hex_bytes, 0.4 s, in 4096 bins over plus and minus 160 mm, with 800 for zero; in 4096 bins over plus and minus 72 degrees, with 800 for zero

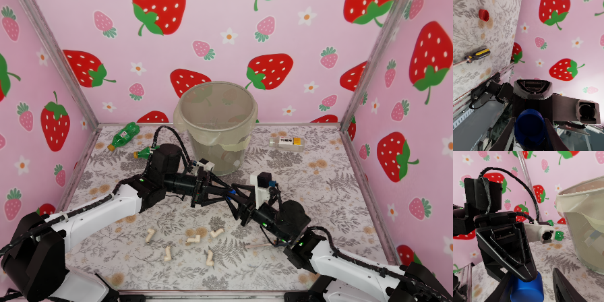R 5 630 384, -78 -6 62, 57 35 75, 45. L -10 630 381, 96 26 -7, 27 -93 26, 30. Camera 875, -1 76 64, 100 1 0

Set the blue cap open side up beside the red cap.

8949A05756E27467EB87B87971F8DB8F57F6988BE9
